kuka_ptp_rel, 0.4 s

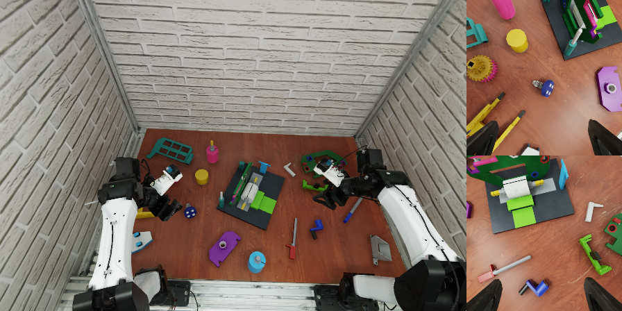R joints -1 76 67 -58 -29 -48, 296 -229 204, 34 48 -81, 80 -60 -2, 85. L joints 15 65 59 -64 29 51, 248 284 200, 42 -39 -82, -67 -74 1, 93. Camera -111 93 905, 61 -2 -79, 2 -100 4

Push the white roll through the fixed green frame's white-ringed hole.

R: PTP_REL {A1 8.24, A2 6.30, A3 -0.54, A4 9.05, A5 1.06, A6 3.63}
R: GRIP(84.3)
L: PTP_REL {A1 0.00, A2 0.10, A3 0.00, A4 0.00, A5 0.00, A6 0.00}
